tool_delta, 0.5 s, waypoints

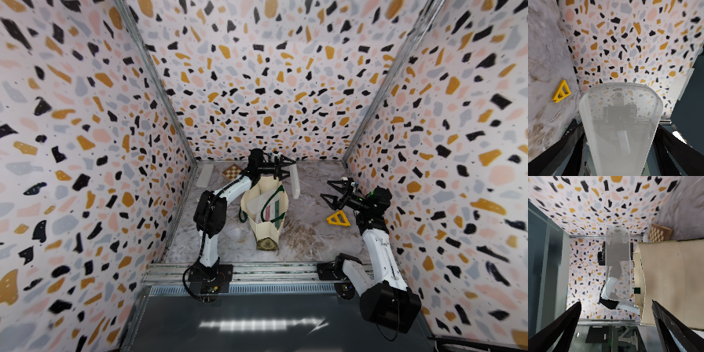R 276 561 392, -85 1 52, 0 100 -1, 93. L 143 566 521, 100 1 2, 1 -100 2, 75. Camera 885, 1 77 64, 100 -1 0

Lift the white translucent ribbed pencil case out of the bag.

R499500503500501500501 L500503501500500500496
